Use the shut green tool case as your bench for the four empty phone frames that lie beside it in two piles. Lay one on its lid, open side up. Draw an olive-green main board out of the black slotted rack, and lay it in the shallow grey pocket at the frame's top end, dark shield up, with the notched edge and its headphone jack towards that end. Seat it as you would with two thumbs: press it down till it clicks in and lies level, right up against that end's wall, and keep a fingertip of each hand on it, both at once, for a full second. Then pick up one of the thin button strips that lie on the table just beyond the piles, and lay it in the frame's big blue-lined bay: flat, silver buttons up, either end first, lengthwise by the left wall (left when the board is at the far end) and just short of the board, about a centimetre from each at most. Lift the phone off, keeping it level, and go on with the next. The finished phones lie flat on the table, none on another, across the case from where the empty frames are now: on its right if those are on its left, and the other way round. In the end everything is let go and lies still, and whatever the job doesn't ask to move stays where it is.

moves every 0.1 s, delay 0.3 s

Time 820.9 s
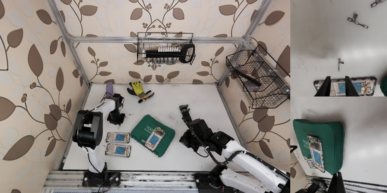C550 R550695332455583532567555451000 L454713366500600500599500483023

L500521497
L500516497
L499514496
L499513495
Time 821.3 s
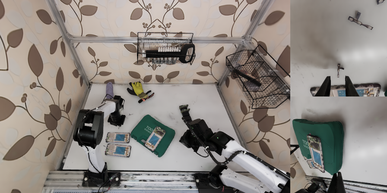C550 R550695332456584532567555451000 L454717366500600501599500483023

L499513494497500501500
L499513494497500501500
L499512494497500501500
L499507496
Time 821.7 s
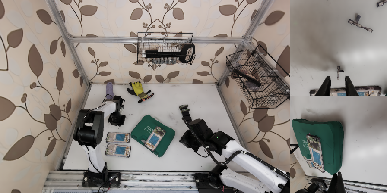C550 R550695332456584532568555450000 L455718366500600502599500483023

L499502499
hold
hold
hold
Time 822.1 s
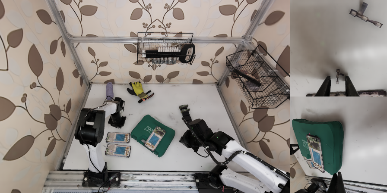C550 R550695332456584532568555450000 L454721365500600499598500483023

hold
L500501500
L500503500
L500503500
L500503499
L500502499499500500495
L500502499499500500495
L500502499499500500490
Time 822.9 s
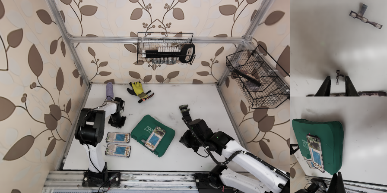C550 R550695332456584532568555450000 L454721365500600499599500483023

L500502500500500500491
L499501500500500500492
L498501500500500500495
L498501499499500501495
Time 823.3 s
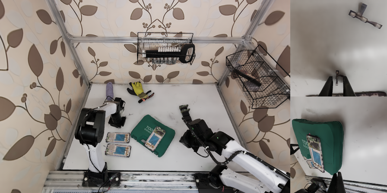C550 R550695332456584532568555450000 L455721365500600499598499483013

L498501499
L499501499
L499501499
L499501499
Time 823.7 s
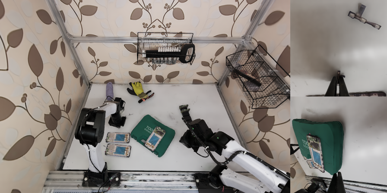C550 R550695332456584532568555451000 L455721365501600499598499483003

L499494499500500500505
L499486499
L499462499
L499439500
L508421502502502500500
L515412498504503499500
L538434481502509499500
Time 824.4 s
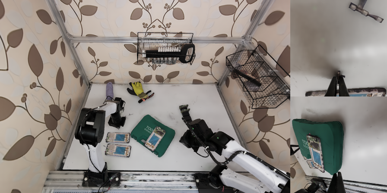C550 R550695332456584532568555451000 L454719364500600496598500483003

L558460466499513500500
L572481458498516500500
L575488461499515499500
L573488468501513498500
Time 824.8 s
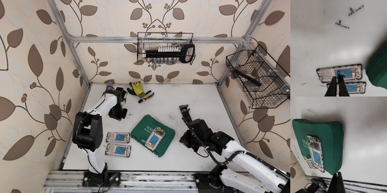C550 R550695332456584532568555451000 L462699365499600500597501475003

L573488472502512497500
L576490475502512497500
L577493474502512497500
L554503481501507497500
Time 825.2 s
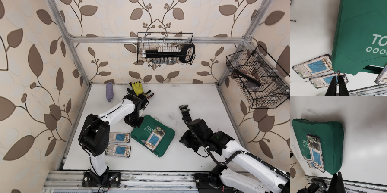C550 R550695332456584532568555451000 L486697352497600497589501453003

L531512489501503497500
L511514497501498497500
L504514503501497497500
L505510503501497497500
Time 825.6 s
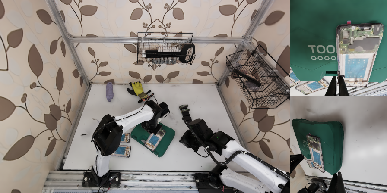C550 R550695332456584532568555451000 L508699343497600498579501439003

L505507504502498497500
L505502503502498497500
L504499502501498497500
L503497502501498497500
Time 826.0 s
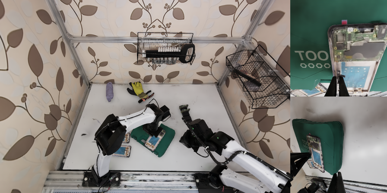C550 R550695332456584532568555451000 L509704342496600497579501439003

L503496502501498497500
L502496501501498497500
L502496501501498498500
L502496501
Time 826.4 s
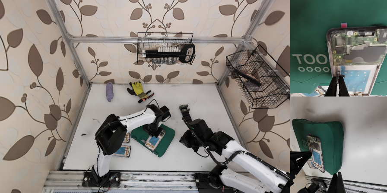C550 R550695332456584532568555451000 L509705343497600498579501439003

L502495501
L502495501
L501496501
L501496501
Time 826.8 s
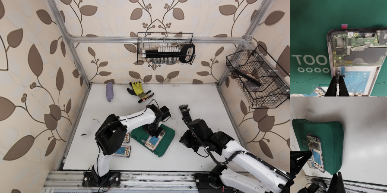C550 R550695332456584532568555451000 L509706343497600498580501440003

L501496501
L501496501
R500500500500500500505 L501497500501498499500
L502499500501496499500
L502500500500497499500
L501501499
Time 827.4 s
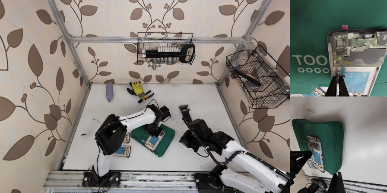C550 R550695332456584532568555451000 L509705343498600498581501441003

L500501498
L500501498
L499501499500500500514
L500501499500500500507
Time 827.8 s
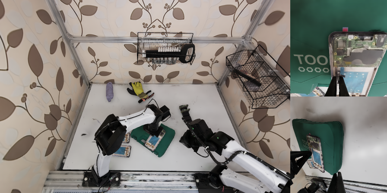C550 R550695332456584532568555451000 L510705343499600499582500443003

hold
hold
hold
hold
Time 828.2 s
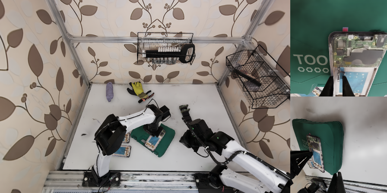C550 R550695332456584532568555451000 L510705343499600499582500443012

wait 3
L497486500500496500500
L494473500500493500500
L482473501500478500511
L472478504500465500511
L461489504499454501517
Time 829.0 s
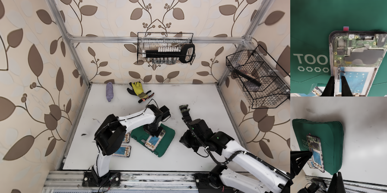C550 R550695332456584532568555451000 L510704343499600499583500444010

L456500501498449502511
R484501506495500494521 L456505499497447503516
R469502511490500488521 L460505501498446502510
R456501518487501483535 L462503505500446501516
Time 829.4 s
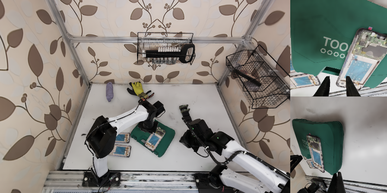C550 R550695332456584532568555451000 L502697344502600500597498474028

R455502522487504480522 L463502506500445500511
R460501520487506479532 L462502505500445500516
R463499518487506479522 L463502505500446501510
R466503515485506477533 L463503504500446501515
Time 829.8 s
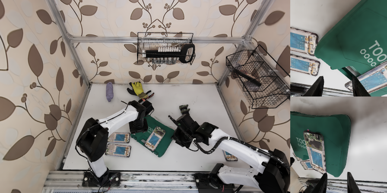C550 R539696335465591521576540449036 L490698344501600499596500527048

R469507511484505475522 L463504504500446501510
R482514504486505477518 L461505503499446501516
R494519498488504481508 L460506503499446501511
R510523491491504485500 L466519503499453501512
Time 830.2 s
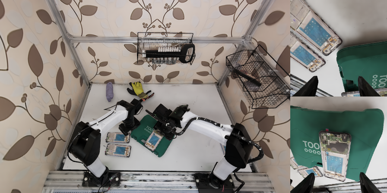C550 R521695344482598510581521445078 L478699347502600500568499573066

R513523492494504489500 L471533502499459501507
R510516494497503492500 L483543501499473501500
R509513495497503493500 L492546504500484501500
R507511496498502494500 L499538507500493501500
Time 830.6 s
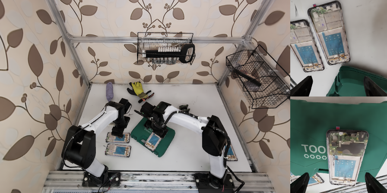C550 R515700346494600501582505443091 L466702348502600501523499597084

R507511496498502494500 L500532507500497501500
R507511496498502494500 L500520506
R507511496498502494500 L499512504
R506510496498502495500 L498509501
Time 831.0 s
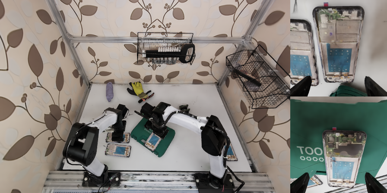C550 R515701346496600501582504443091 L463713348502600500505500600086

R506506496498502496500 L497508499497499502500
R505502497499501497500 L496508497496499503500
R503500498 L496508496496500503500
L496507496497500503500
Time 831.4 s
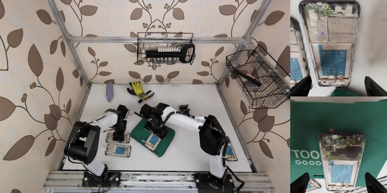C550 R516703345499600500581501442091 L464715350503600503505496600086

L497503498
L497501499
L498501499
L499501498
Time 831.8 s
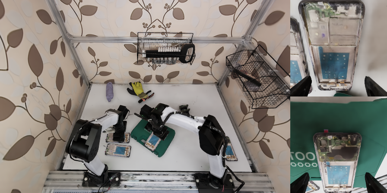C550 R517704345501600499581499441091 L464717350502600501504499600086

hold
hold
hold
R499503500 L500503498
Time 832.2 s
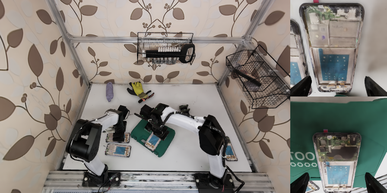C550 R517704344501600499581499441091 L463717350501600501504499600086

R499506500 L500506498
R499509499 L500509498
R498511499 L501511500
R496512500 L502508502
R495512501 L502504503
R494508503 L502501504
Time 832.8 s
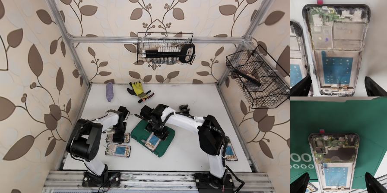C550 R518705344502600498581497441091 L463719348500600499504501600086

R494505504 L502500504
R495502504501500503500 L502500503
R496501503 L502500503
R496501503 L502500503
